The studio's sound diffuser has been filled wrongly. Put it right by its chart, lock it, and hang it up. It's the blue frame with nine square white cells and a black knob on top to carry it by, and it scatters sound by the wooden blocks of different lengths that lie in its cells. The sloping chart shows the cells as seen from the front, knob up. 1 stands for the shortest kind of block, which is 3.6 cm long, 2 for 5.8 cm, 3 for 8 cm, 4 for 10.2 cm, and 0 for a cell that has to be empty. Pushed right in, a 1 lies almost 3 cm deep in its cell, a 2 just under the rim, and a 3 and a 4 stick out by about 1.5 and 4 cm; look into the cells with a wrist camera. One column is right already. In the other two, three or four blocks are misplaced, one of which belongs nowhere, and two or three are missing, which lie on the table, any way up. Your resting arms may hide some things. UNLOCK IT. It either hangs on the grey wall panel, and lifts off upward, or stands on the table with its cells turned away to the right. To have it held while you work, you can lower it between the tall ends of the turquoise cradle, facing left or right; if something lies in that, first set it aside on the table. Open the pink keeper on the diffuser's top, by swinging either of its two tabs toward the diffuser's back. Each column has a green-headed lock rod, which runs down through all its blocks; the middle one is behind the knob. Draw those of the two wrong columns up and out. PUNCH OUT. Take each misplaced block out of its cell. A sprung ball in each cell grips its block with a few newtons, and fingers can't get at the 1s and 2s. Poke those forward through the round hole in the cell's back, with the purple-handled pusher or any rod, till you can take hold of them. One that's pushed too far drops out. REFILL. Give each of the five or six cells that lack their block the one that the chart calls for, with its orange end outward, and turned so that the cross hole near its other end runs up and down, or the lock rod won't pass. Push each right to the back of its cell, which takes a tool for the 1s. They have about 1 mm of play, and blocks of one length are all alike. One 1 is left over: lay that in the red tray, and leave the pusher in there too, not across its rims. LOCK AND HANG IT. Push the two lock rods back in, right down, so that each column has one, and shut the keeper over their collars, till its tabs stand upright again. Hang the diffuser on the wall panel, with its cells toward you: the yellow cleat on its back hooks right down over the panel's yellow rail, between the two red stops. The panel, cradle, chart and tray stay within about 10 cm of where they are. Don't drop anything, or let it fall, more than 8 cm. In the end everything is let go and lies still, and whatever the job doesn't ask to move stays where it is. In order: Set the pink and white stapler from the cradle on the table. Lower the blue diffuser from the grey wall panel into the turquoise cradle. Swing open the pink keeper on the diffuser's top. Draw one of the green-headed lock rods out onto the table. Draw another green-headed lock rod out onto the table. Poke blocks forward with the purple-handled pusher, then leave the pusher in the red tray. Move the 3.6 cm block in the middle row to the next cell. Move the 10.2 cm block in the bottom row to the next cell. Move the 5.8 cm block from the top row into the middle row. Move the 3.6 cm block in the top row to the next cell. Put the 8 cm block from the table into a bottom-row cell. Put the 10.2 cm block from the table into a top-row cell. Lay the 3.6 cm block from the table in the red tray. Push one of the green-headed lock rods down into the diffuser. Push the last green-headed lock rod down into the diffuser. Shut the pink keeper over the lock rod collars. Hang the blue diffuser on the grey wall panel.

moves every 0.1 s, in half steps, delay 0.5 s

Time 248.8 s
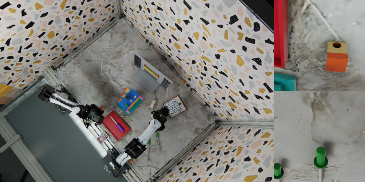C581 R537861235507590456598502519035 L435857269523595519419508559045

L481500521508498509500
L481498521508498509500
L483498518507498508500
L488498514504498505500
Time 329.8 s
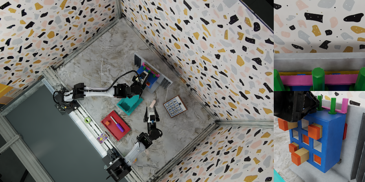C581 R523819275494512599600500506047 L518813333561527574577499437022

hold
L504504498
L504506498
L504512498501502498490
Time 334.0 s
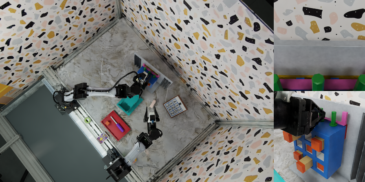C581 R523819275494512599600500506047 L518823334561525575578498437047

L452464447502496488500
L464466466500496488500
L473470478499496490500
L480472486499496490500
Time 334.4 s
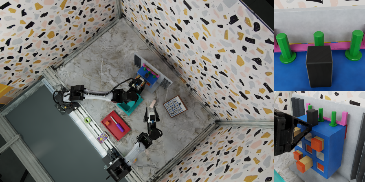C581 R523819275494512599600500506047 L509824321562525574576503435047

L484478488500498493500
L489482491499498495500
L492480493497500494500
L494478494498500492500
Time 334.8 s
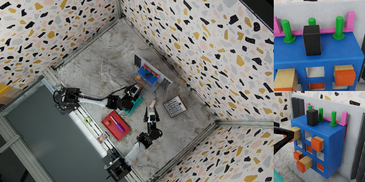C581 R523819275494512599600500506047 L504822313563523575576503435047

L493478496497500494500
L493478496497500494500
L496480495499500495500
L498488496
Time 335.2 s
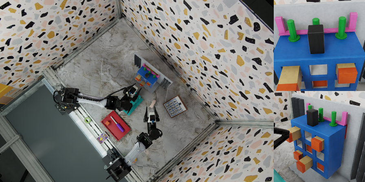C581 R523819275494512599600500506047 L503822313562522575577503436047

hold
hold
hold
hold
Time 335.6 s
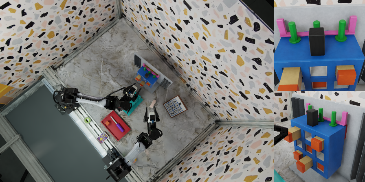C581 R523819275494512599600500506047 L502819312562521575577500436047

hold
hold
hold
hold
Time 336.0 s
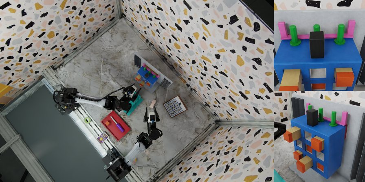C581 R523819275494512599600500506047 L502819312563521575577500436047

hold
hold
hold
hold
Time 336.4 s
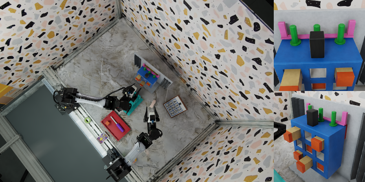C581 R523819275494512599600500506047 L502819312563521575577500436047

hold
hold
hold
hold
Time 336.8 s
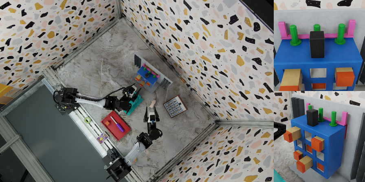C581 R523819275494512599600500506047 L502819312563521575577500436047

done
